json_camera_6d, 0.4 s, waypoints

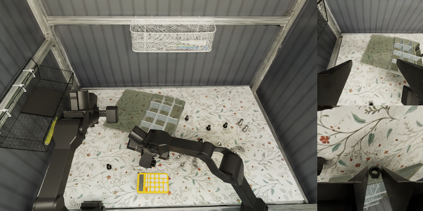R -59 207 895, -20 28 94, -94 -32 -11, 21. L -241 23 752, 0 -18 98, 100 -1 -1, 86. Camera 887, 0 -63 -77
{"right": {"position": [-0.059, 0.207, 0.895], "rotation": [-0.272, 0.904, -0.330, -0.940, -0.322, -0.109], "gripper": 0.021}, "left": {"position": [-0.241, 0.023, 0.752], "rotation": [-0.014, -0.983, -0.181, 1.000, -0.013, -0.006], "gripper": 0.086}}

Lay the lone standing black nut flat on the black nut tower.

{"right": {"position": [-0.050, 0.205, 0.909], "rotation": [-0.617, 0.649, -0.446, -0.695, -0.715, -0.078], "gripper": 0.017}, "left": {"position": [-0.241, 0.023, 0.752], "rotation": [-0.012, -0.983, -0.182, 1.000, -0.012, -0.005], "gripper": 0.086}}
